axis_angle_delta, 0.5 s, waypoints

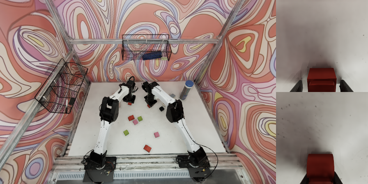R 438 -53 20, -1 0 -100, -82 -57 1, 31. L 477 125 16, 15 -4 -99, -26 -96 0, 53. Camera -116 59 876, 64 -1 -77, -2 -100 0

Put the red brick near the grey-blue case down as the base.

right position: -7.8 1.6 6.5; rotation: 0.28 -0.43 0.86 10.3; gripper: 0.0
left position: 0.0 0.0 0.0; rotation: -0.62 -0.79 -0.02 0.1; gripper: 5.2
